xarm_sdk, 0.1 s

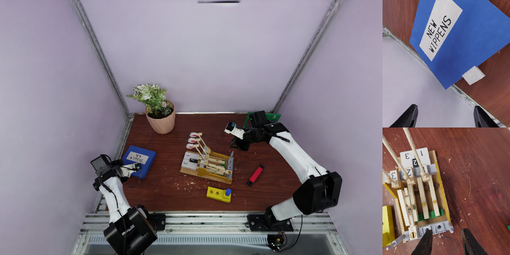R 330 -141 213, 28 54 -79, 90 -44 1, 34. L 226 450 124, 57 19 -80, -76 -24 -60, 63. Camera -123 67 884, 64 1 -77, 0 -100 -1
right.set_servo_cartesian([330.3, -141.0, 213.3, 179.4, -37.6, 64.0])
right.set_gripper_position(335)
left.set_servo_cartesian([226.0, 449.7, 123.5, -142.8, 0.4, -72.1])
left.set_gripper_position(617)

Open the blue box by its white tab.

right.set_servo_cartesian([324.4, -141.3, 214.0, 180.5, -38.2, 64.7])
right.set_gripper_position(340)
left.set_servo_cartesian([226.9, 449.4, 125.2, -142.7, 0.0, -72.0])
left.set_gripper_position(608)
